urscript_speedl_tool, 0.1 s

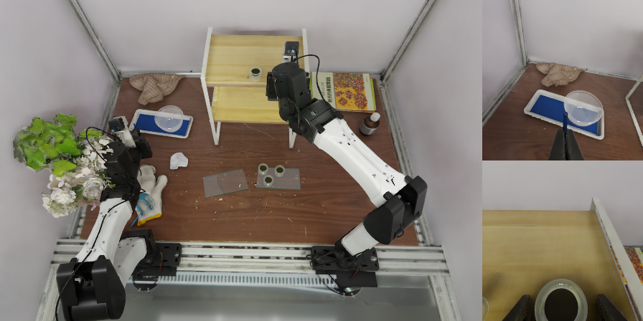R 110 600 573, 3 36 93, 100 -1 -3, 59. L -341 750 487, -9 26 96, 99 -8 11, 2. Camera 949, -2 89 46, 100 2 0

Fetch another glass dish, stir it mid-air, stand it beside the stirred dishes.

speedl(in_tool([0.000, 0.000, 0.000, 0.00, 0.00, 0.00]), a=5) # right
rq_move(105) # right
speedl(in_tool([0.000, 0.000, 0.000, 0.00, 0.00, 0.00]), a=5) # left
rq_move(255) # left
